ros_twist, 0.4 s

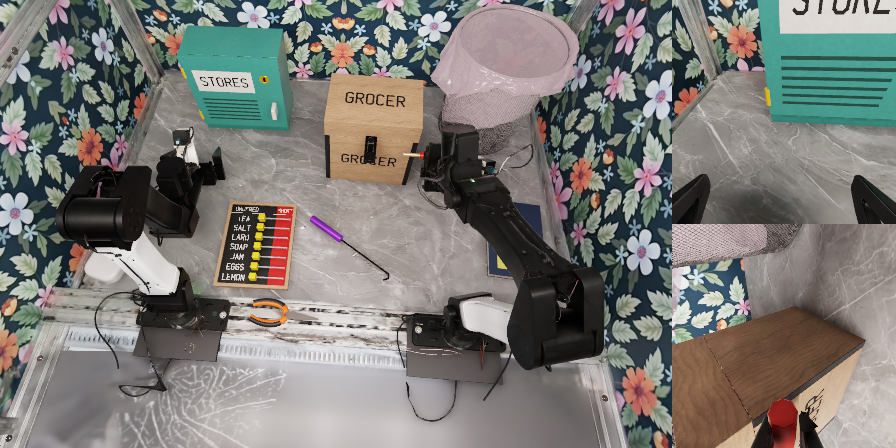R 349 -221 172, 78 15 -61, -62 0 -79, 15. L 381 335 97, 96 11 -25, 10 -99 -4, 94. Camera -197 -49 878, 46 3 -89, 7 -100 0

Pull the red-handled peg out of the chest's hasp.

right_twist: {linear: {x: 0.015, y: -0.088, z: -0.085}, angular: {x: -0.07, y: 0.69, z: 0.04}}
right_gripper: {position: 0.000}
left_twist: {linear: {x: 0.000, y: 0.000, z: 0.000}, angular: {x: 0.00, y: 0.00, z: 0.00}}
left_gripper: {position: 0.094}
